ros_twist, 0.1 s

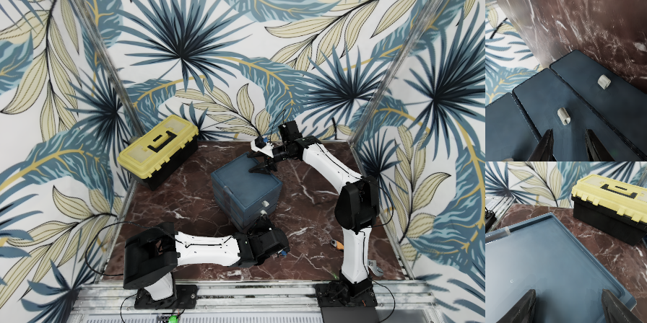R 410 15 235, -3 90 -44, 100 6 5, 68. L 226 -25 128, 83 -20 -52, -35 53 -77, 30. Camera -114 62 894, 63 -2 -78, -1 -100 1

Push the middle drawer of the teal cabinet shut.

right_twist: {linear: {x: 0.000, y: 0.000, z: 0.000}, angular: {x: 0.00, y: 0.00, z: 0.00}}
right_gripper: {position: 0.068}
left_twist: {linear: {x: -0.107, y: 0.056, z: 0.030}, angular: {x: -0.01, y: 0.04, z: 0.00}}
left_gripper: {position: 0.045}
